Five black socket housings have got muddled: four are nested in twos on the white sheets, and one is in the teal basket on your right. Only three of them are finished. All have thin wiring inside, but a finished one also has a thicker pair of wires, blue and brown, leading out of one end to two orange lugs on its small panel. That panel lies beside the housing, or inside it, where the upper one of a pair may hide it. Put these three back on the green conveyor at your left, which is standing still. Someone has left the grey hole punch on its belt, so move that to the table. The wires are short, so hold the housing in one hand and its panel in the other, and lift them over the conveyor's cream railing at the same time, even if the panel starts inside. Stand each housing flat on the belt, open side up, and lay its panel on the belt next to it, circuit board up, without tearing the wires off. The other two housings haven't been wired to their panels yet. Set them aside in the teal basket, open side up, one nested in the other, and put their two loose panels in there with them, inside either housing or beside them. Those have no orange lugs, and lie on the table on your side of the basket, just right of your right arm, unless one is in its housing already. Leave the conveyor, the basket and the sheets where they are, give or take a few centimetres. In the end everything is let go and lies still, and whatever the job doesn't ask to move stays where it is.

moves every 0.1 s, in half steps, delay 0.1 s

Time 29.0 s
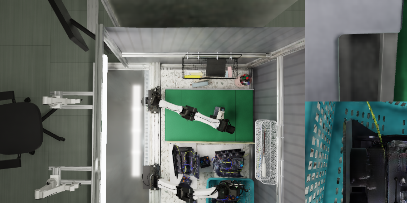C588 R640977105550585487509479403032 L615992228510597522596496474091

R496532504 L498516506506500504500
R498526504 L498512506
R496524506 L498508506
R496522506 L494504508
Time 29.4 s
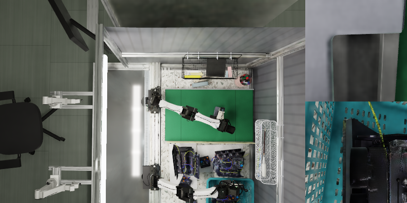C588 R640978105550585487510479403032 L616994228509597522596497474091

R496524506 L494500508
R496520506 L496500506
R498514504 L496500504
R500506502 L496502502
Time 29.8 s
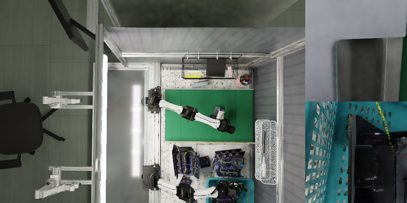C588 R640981105549586488511480403032 L615994229508597524596498474091

hold
hold
hold
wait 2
R500500500500500500468 L500502500498500500460
